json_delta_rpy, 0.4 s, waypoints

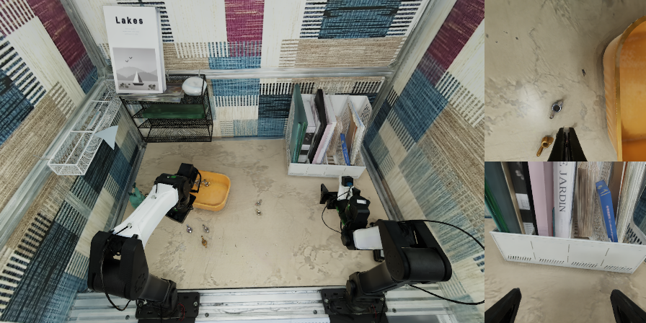R 377 -316 110, 97 -2 -22, -1 -100 3, 89. L 276 280 112, 13 21 -97, 92 -40 4, 5. Camera -106 52 891, 62 0 -78, -2 -100 -1

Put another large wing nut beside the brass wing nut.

{"right": {"position": {"x": 0.0, "y": -0.1, "z": 0.1}}, "left": {"position": {"x": -70.0, "y": 1.4, "z": -50.0}, "rotation": {"roll": 1.2, "pitch": 0.9, "yaw": -1.7}, "grip": 0.00}}
